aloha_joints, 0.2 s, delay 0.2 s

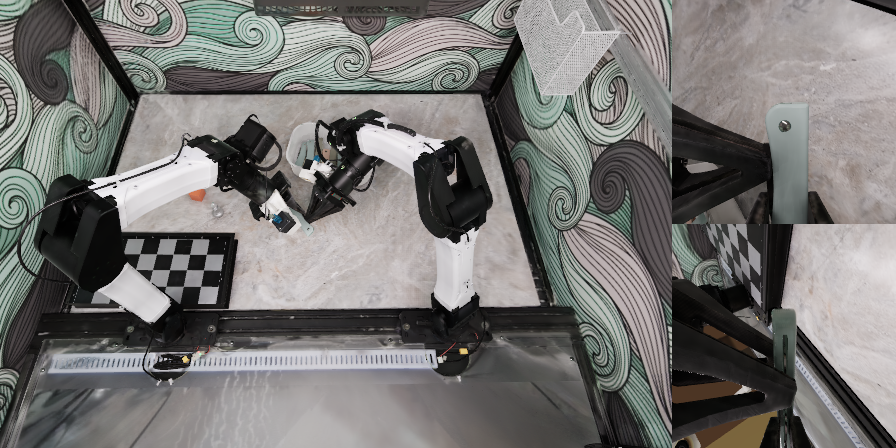R joints 32 114 86 -74 -57 2, 212 -5 149, -54 66 -53, 11 -56 -82, 6. L joints -34 92 66 -45 35 109, 226 29 138, -12 -62 -77, -53 70 -48, 22. Camera -174 -45 847, 47 -2 -88, -1 -100 1
[-0.600, 1.607, 1.147, -0.787, 0.619, 1.902, 0.23, 0.552, 1.987, 1.504, -1.290, -1.002, 0.038, 0.07]

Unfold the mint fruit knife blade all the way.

[-0.600, 1.607, 1.147, -0.789, 0.619, 1.904, 0.00, 0.552, 1.987, 1.506, -1.291, -0.999, 0.035, 0.00]
